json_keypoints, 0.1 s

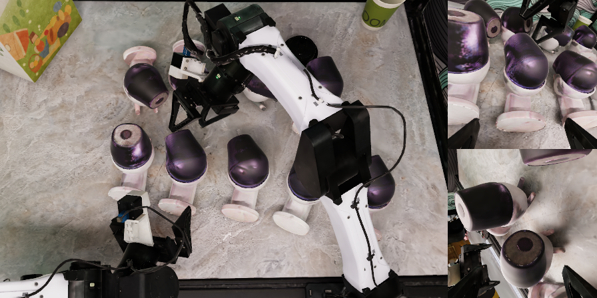R 330 23 124, -40 56 -72, 43 -58 -69, 90. L 163 70 98, 87 -29 -40, -18 -94 29, 93. Camera -1 -21 828, 37 -3 -93, -1 -100 2
{"right": {"points": [378.5, -43.9, 210.8, 306.4, 55.2, 161.8, 354.0, -8.7, 86.0]}, "left": {"points": [59.1, 105.3, 145.9, 153.0, 17.2, 113.9, 173.6, 123.5, 81.5]}}

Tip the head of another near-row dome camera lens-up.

{"right": {"points": [372.2, -32.6, 208.4, 303.5, 66.3, 154.7, 354.9, 2.7, 82.5]}, "left": {"points": [67.1, 93.0, 126.9, 160.0, 1.6, 101.2, 183.1, 106.2, 63.6]}}
